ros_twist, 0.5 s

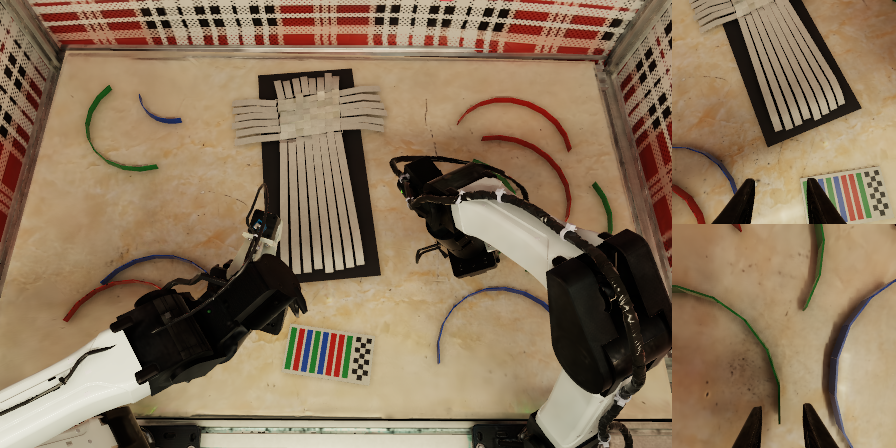R 295 -241 51, 5 -49 -87, -99 -14 2, 31. L 221 98 163, 60 -18 -78, -30 -95 -1, 35. Camera -2 8 859, 40 -1 -92, -1 -100 1

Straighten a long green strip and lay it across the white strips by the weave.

right_twist: {linear: {x: 0.001, y: 0.009, z: -0.046}, angular: {x: 0.00, y: 0.00, z: 0.00}}
right_gripper: {position: 0.030}
left_twist: {linear: {x: 0.000, y: 0.000, z: 0.000}, angular: {x: 0.00, y: 0.00, z: 0.00}}
left_gripper: {position: 0.034}
